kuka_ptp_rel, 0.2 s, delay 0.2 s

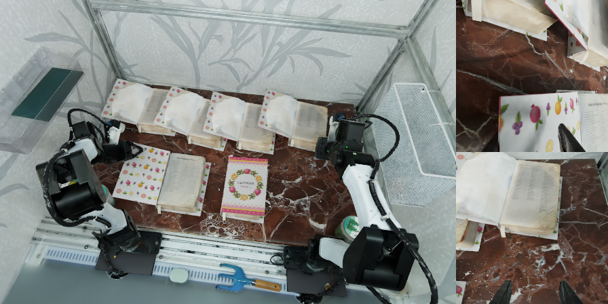R joints -3 68 51 -28 0 -1, 341 -321 190, 69 -2 -72, -4 -100 0, 44. L joints 32 87 46 -30 41 15, 305 357 94, 55 -46 -70, -2 -84 54, 45. Camera -183 -19 918, 54 3 -84, 9 -100 2

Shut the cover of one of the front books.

R: GRIP(44.2)
L: PTP_REL {A1 -5.40, A2 -4.69, A3 2.62, A4 -5.52, A5 -6.27, A6 -2.46}
L: GRIP(44.4)
